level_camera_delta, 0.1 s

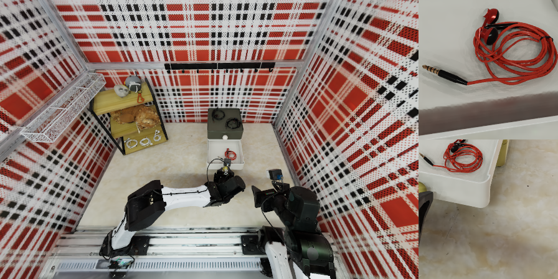R 210 557 222, -16 54 83, 98 -2 20, 78. L 78 690 362, 14 44 89, 99 2 -16, 28. Camera 794, -1 77 64, 100 1 0

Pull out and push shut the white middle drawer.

R512495497504514502500 L500500500500500500472
